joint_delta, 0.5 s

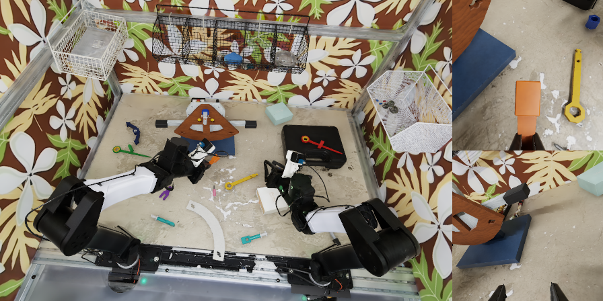R joints 27 82 13 58 3 30, 325 -139 120, 89 41 -20, 28 -83 -48, 37. L joints -29 79 37 3 14 12, 309 87 104, 53 -58 -62, -74 -67 0, 11. Camera -158 2 876, 57 2 -82, 8 -100 3

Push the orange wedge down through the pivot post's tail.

R602579551579527660494 L493513525566527490489
